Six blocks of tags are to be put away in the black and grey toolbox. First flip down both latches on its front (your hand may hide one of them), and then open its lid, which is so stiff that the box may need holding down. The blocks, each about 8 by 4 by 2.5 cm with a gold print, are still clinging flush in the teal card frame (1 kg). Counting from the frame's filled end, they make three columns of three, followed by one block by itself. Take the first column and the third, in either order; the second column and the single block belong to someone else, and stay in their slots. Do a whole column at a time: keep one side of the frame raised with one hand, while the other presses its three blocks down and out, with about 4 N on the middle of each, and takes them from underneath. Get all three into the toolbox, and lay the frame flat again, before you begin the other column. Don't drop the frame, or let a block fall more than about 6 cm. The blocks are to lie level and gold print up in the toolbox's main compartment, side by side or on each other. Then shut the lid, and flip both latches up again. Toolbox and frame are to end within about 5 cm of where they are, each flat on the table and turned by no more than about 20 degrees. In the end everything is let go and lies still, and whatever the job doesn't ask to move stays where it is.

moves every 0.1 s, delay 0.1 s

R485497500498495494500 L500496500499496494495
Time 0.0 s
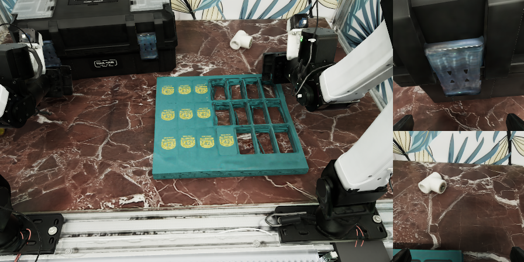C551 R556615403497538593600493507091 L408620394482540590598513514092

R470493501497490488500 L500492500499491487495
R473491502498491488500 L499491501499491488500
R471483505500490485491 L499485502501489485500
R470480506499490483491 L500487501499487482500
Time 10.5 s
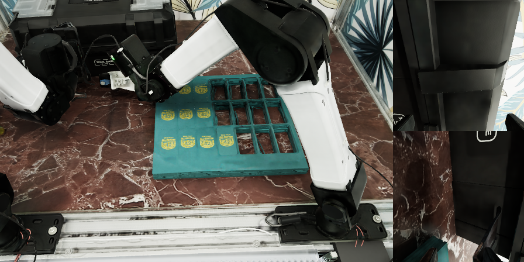C551 R470627400487553584495415553043 L425607405485511598499401511090

R508522492494499494500
R508522492494499494500
R508522492494499494500
R508522492494499494500 L500500507
R508522492494499494500 L499500514
R508522492494499495500 L498501520
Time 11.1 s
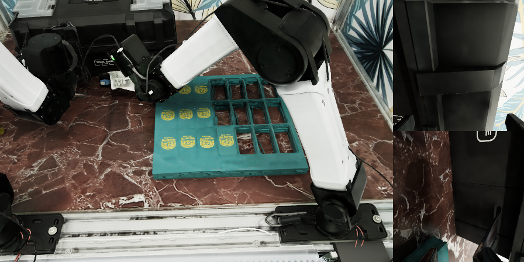C551 R470627400487553584495415553043 L425606406484509598499400509090

R508522492494499494500 L498506521
R508522492494499494500 L497507515496501501500
R508522492494499494500 L498503509496502501500
R508522492493499494500 L498498507497502501500
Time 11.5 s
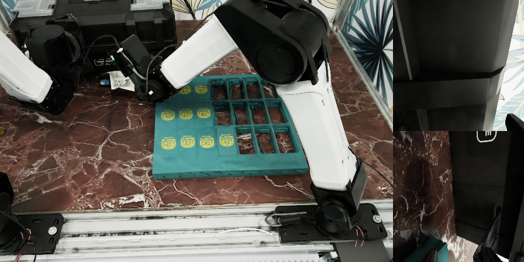C551 R470627400487553584495415553043 L424605411484509598499400509090

R508522492493499494500 L498493506
R508522492493499494500 L498487505
R509522492493499494500 L498482504
R508522492493499494500 L497479504
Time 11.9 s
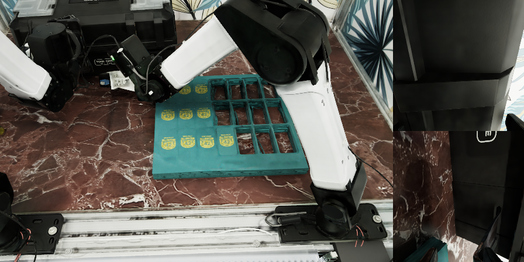C551 R470627400487553584496415553043 L425606412484513598500401513090

R508522492493499494500 L497477504
R509522492493499494500 L497477504
R509522492493499494500 L498475504503500499500
R508522492493499494500 L497470505504500499500
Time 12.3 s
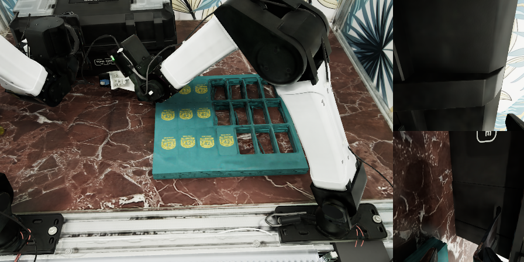C551 R470627400487553584496415553043 L425604412485515598501401516090

R508522492493499494500 L497464507506500498500
R508522492493499494500 L497458510507500498500
R509522492493499494500 L497451512509500497500
R509522492493499494500 L496442516511500497500
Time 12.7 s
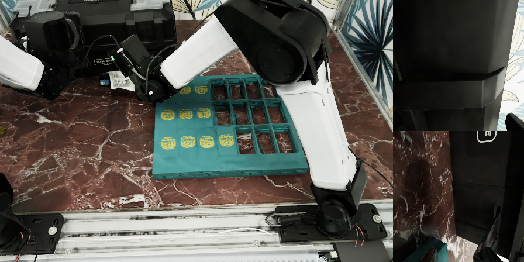C551 R470627400487553584496415553043 L425604412485521597502402522090

R508522492493499494500 L495433519513500496500
R509522492493499494500 L494423524516499495500
R509522492493499494500 L494423521518499495500
R509521492493499494500 L495424517521499494500
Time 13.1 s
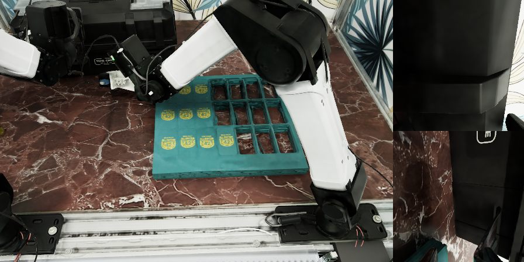C551 R469627400486552584496415552043 L425604415486530594504405531091

R509521491493499494500 L495426513523499494500
R509521491494499494500 L495426513524498494500
R509521491494499494500 L495426513524498494500
R510521492493499494500 L495426513524498494500
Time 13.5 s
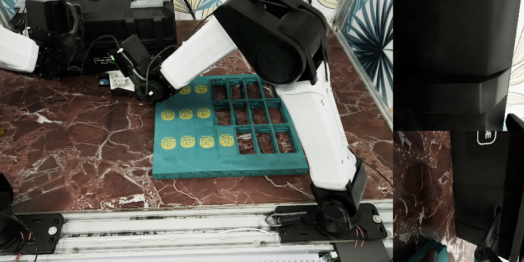C551 R469627400486552584496415552043 L425603416486531594504405532091

R510521492493499493500 L495429512524498494500
R510521491493499493500 L496429516522499494500
R510520490493499493500 L496433523518499495500
R510520491494500493500 L495432530516499496500
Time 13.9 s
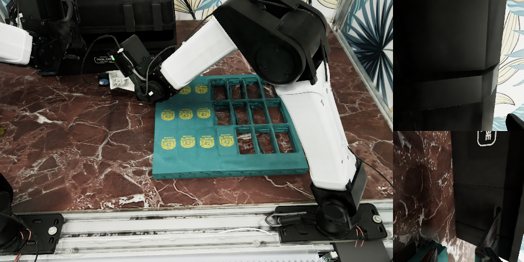C551 R469627400485552584497415552043 L424593418485524596502403524091

R510520491494500493500 L495435535513500497500
R511520491493500493500 L496447536510501497500
R511520492493500493500 L498473526505501499500
R511521491493500493500 L498487528
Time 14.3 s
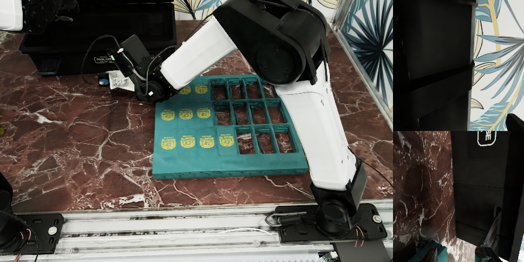C551 R469627400485552584497415552043 L422572428485512598499401512091

R510520491494500493500 L497492533
R510520491494500493500 L497493532
R511520492493500493500 L497494535
R511520492493500493500 L497498536
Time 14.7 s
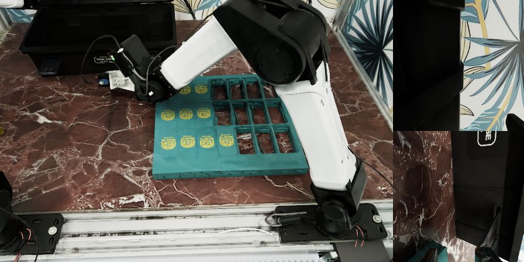C551 R469627400485552584497415552043 L420565437485510598499400510091

R511520492494500493500 L497501533
R510520491494500493500 L496505536501501500500
R510520491493500493500 L496509539502501500500
R511520491493500493500 L496511535
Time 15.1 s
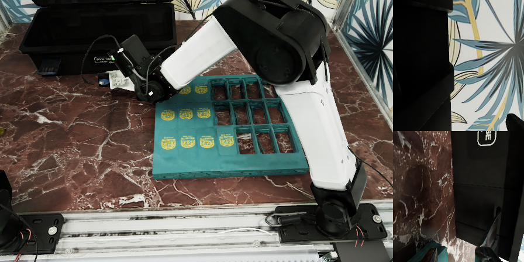C551 R469627400485552584497415552043 L419560446485507599499400507091

R511520492494500493500 L497513537503501501500
R511520492494500493500 L498514538503501501500
R511520491493500493500 L498515542
R511520491493500493500 L498518540
